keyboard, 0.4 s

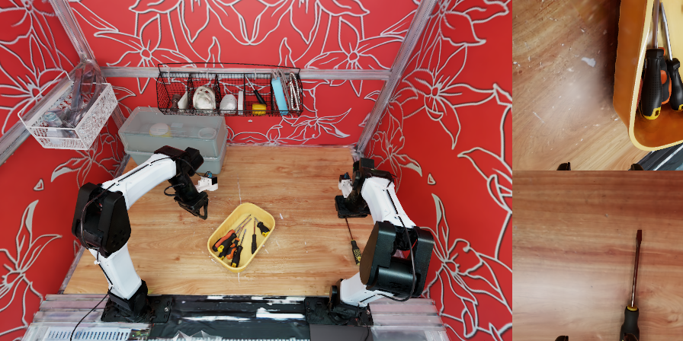R 319 726 433, 2 99 16, 100 -2 4, 32. L -182 722 429, 28 94 -21, 77 -35 -53, 35. Camera 850, 1 75 66, 100 -1 0

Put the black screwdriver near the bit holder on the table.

R> a51 r5 s3 e1 l1 L> a39 w4
